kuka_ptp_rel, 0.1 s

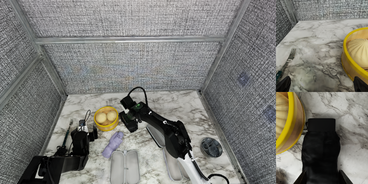R joints 38 139 124 -47 4 6, 461 51 67, 39 23 -89, 53 -85 1, 46. L joints -6 90 21 49 -19 1, 383 317 86, 92 22 -34, 18 -98 -12, 92. Camera -64 19 864, 69 -4 -72, -5 -100 1

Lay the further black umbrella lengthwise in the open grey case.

R: PTP_REL {A1 0.00, A2 -0.16, A3 -0.39, A4 0.41, A5 -0.05, A6 0.03}
R: GRIP(82.2)
